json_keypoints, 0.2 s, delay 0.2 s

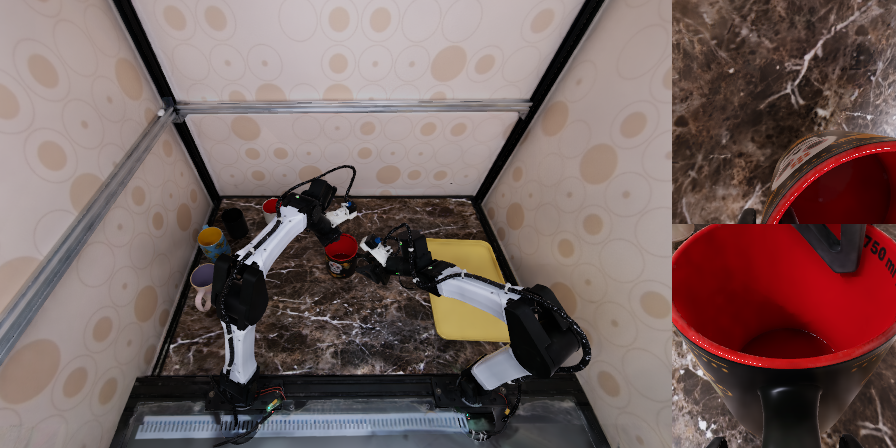R 325 -24 147, 37 79 -49, 90 -44 -2, 51. L 406 59 175, 24 -42 -87, -86 -50 0, 8. Camera -123 69 885, 63 -1 -77, -1 -100 1
{"right": {"points": [280.6, -118.6, 206.5, 293.6, -8.9, 147.9, 356.9, -39.8, 146.3]}, "left": {"points": [376.8, 108.9, 279.7, 393.6, 51.3, 174.7, 418.2, 65.7, 174.7]}}

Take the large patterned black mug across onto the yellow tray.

{"right": {"points": [285.9, -112.0, 209.7, 303.0, -2.6, 153.0, 361.9, -31.9, 152.4]}, "left": {"points": [377.8, 108.6, 277.9, 398.3, 53.8, 172.7, 415.5, 63.9, 172.7]}}
